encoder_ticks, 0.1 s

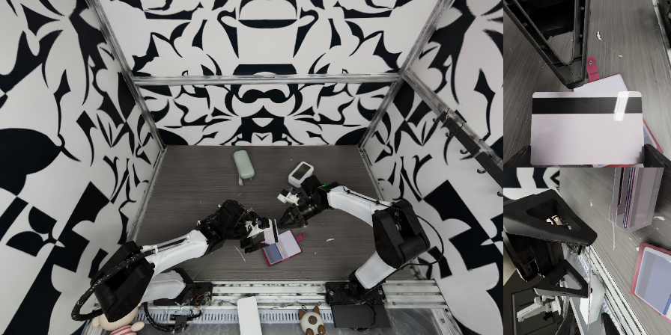R joints 24 95 58 -48 -63 4, 202 -47 143, -33 83 -44, 18 -40 -90, 20. L joints -42 71 29 6 27 29, 183 18 119, 17 -82 -55, -99 -13 -12, 85. Camera -122 64 896, 62 0 -78, 0 -100 0
2319,3134,2710,1501,1327,2094,20,1568,2857,2377,2115,2359,2375,85

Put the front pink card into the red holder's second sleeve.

2298,3148,2734,1435,1322,2050,20,1568,2857,2377,2116,2359,2375,81
